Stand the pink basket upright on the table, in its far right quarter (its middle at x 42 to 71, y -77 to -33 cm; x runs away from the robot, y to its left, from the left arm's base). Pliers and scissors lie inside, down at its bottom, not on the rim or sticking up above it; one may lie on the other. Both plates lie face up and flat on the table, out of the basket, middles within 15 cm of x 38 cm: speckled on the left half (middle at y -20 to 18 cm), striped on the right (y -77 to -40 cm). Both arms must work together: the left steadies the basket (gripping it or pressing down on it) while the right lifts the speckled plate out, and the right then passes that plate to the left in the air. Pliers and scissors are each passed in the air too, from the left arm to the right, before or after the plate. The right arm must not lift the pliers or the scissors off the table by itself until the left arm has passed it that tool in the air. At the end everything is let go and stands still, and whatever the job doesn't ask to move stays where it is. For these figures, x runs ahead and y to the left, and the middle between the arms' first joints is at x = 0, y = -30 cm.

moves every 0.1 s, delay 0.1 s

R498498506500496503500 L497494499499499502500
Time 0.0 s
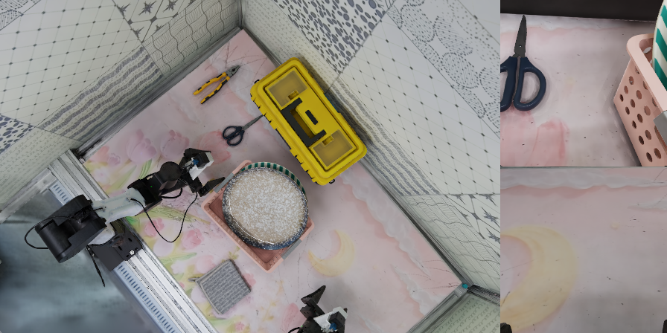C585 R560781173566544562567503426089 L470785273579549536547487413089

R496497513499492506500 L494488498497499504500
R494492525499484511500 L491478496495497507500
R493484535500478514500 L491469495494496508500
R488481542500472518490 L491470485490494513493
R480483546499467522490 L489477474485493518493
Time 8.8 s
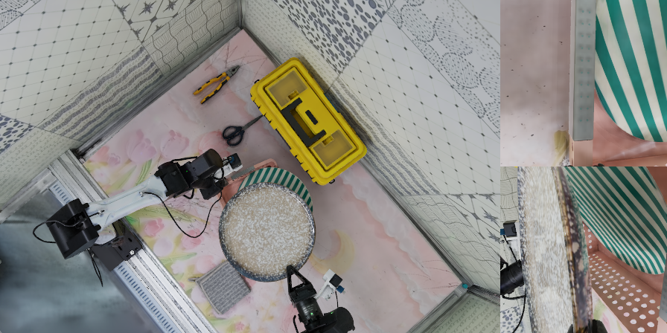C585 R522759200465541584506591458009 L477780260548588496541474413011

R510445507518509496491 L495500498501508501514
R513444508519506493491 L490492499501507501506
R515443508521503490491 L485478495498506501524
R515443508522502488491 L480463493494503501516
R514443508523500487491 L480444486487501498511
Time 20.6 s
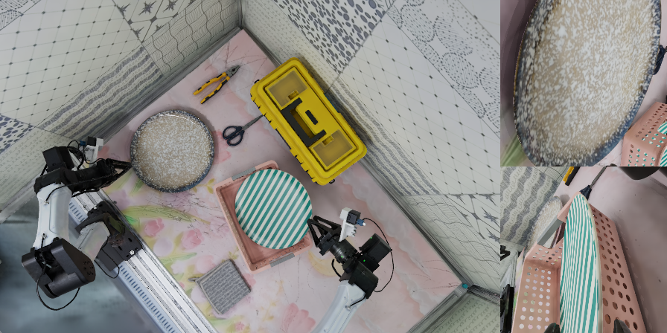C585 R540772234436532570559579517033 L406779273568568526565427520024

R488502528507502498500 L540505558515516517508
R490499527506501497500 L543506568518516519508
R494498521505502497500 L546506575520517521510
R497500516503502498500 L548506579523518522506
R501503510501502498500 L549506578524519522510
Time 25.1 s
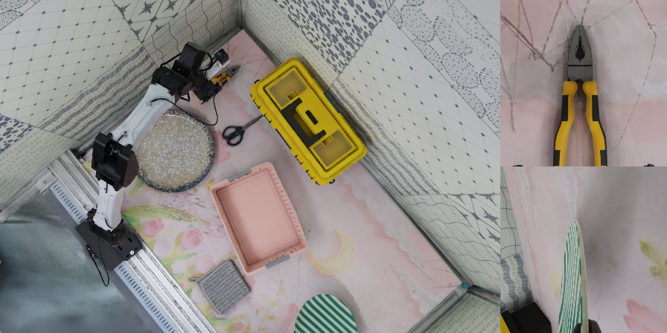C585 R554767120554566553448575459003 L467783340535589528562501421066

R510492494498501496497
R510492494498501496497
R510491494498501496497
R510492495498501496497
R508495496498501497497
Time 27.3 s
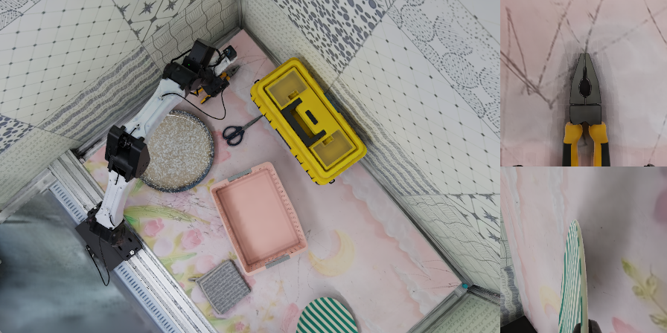C585 R555773116556567548448574457003 L472790346536589529561501421066

R484535493497500503500 L502508503
R482537493497500503514 L501510502
R479542493497500505506 L502510502
R479543494497500505500 L501514502
R481540496497499504500 L500516501
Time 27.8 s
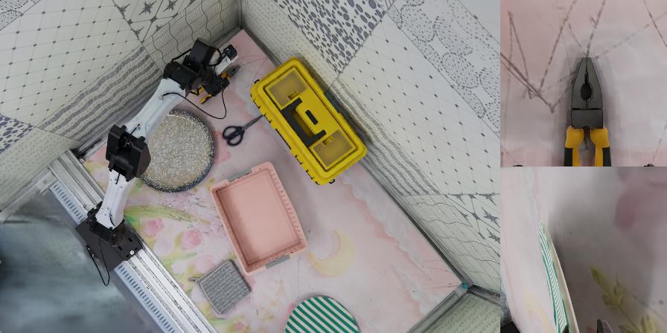C585 R552783114556568547448573457011 L472791347536589529561500421066

R483538497497499504500 L500516500
R481541497498500506500 L500515501
R477539496498501507506 L500516501
R473536494498501509506 L500518500
R470528492497501509506 L500517500
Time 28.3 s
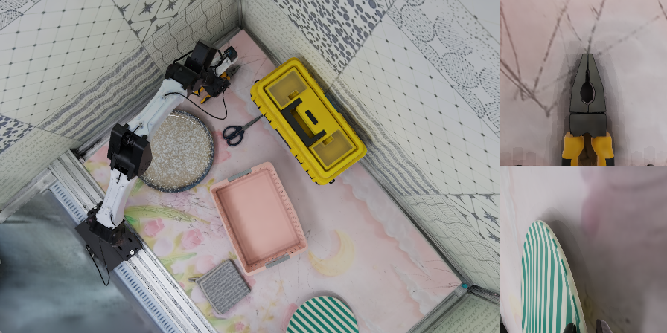C585 R550791112558567547450574456017 L473795347536589528562500421066

R470520491498500508500 L499517500
R468517493499499508500 L499515499
R466515496501498508500 L499512499
R466508500502497507500 L499510500
R467501502503496506500 L499508500
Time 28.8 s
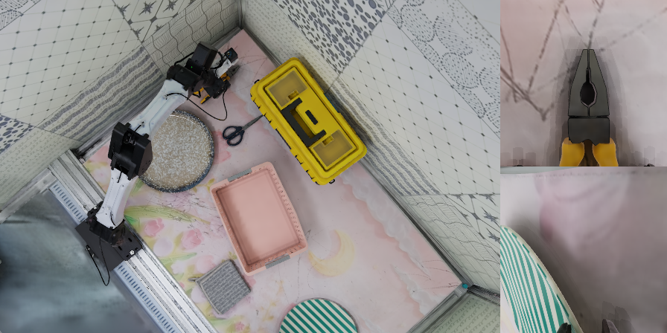C585 R545794105558570543446572456020 L473797347536589528562500421066

R470489508502494504505 L499508500
R473480511502492503505 L499508499
R475481528498489503500 L499508499
R474487542495487503500 L499506499
R472496556492485504500 L499504499
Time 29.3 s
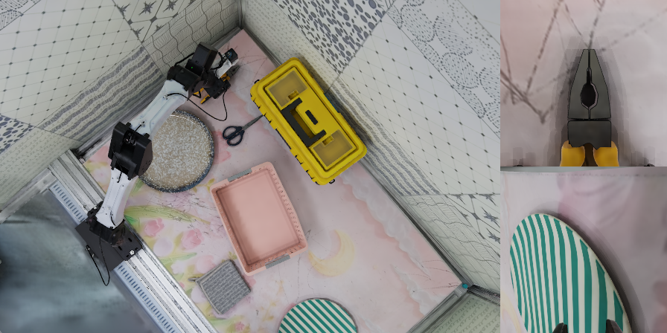C585 R542783108560567543458572446024 L473798347536589529562500421066

R470505555490488507500 L499504499
R468514549488492511500 L498504498
R471517541486496511500 L498504498
R474517532483500510506 L498504498
R479514526480502506506 L498504498
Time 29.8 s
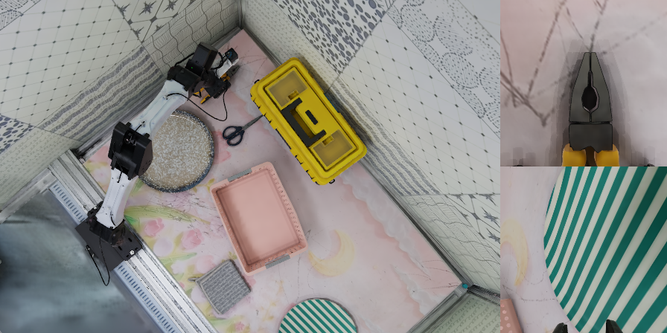C585 R532777135548571552483566427027 L473798347536588529562501421066

R484506525477502501505 L498504498
R488499528476501496500 L498504498
R489495534474499492500 L498504498
R490493539474497489500 L498504498
R491490546474494487500 L499503498
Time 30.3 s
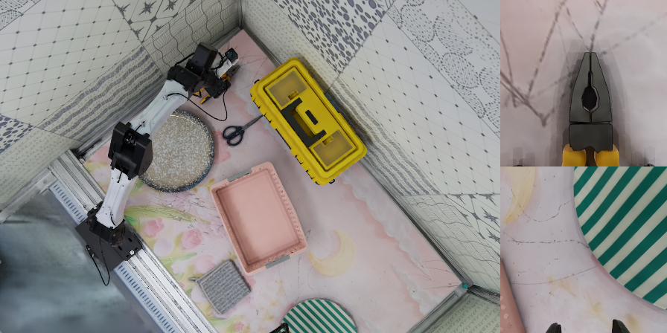C585 R520775158537582543502546411031 L473798347536588529562501421066

R492488550473491486500 L499503498
R492491551473488486507 L499503498
R492491550473485486507 L499503498
R495496541473485487506 L499503498
R497500533473484487500 L499503498
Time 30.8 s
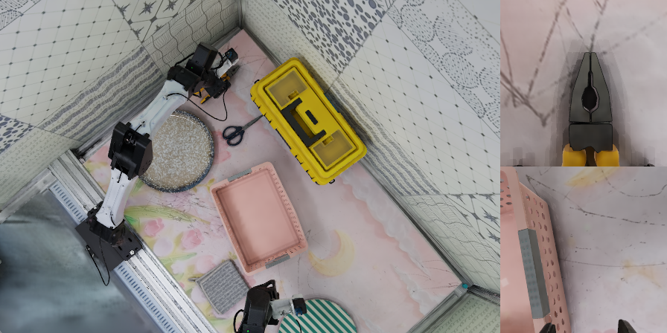C585 R512768190537587532525524406039 L473798347536588529562501421066

R501504519475486488505 L499503498
R503506509476487489500 L499503498
R505508493479491490500 L499503498
R506509483483495492500 L499503498
R507510477485497492500 L499503498
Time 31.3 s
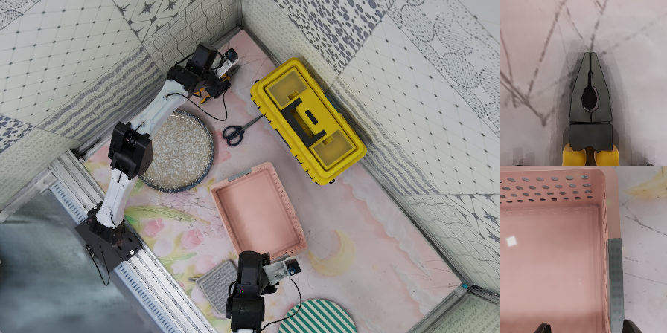C585 R511767203537589526539511408043 L473798347536588529562501421066

R507509478487498493500 L499503498
R507508480488499493500 L499503497
R507508481489499493500 L499504497
R506507483490499494500 L499504498
R504507487492499496500 L499503498
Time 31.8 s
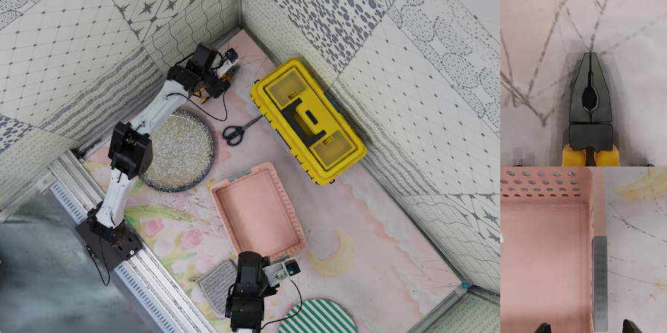C585 R512767200540589521540503409043 L473798347536588529562501421066

R503507491494500497500 L499503497
R501506494497500499500 L499503497
R500504497 L499503498
R500502499 L499503498
L499503498
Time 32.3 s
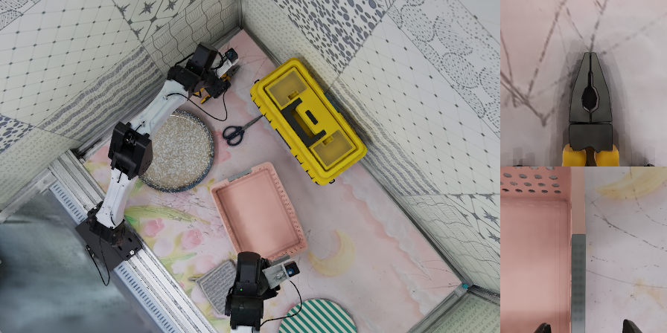C585 R512769197543589516541497409043 L473798347536588529562501421066

R500498502 L499503497
R500498502 L499503498
R500498501 L499503498
R500499502 L499503498
R500498501 L499503498
R500499501 L499503498
L499503498
L499503498
L499503498
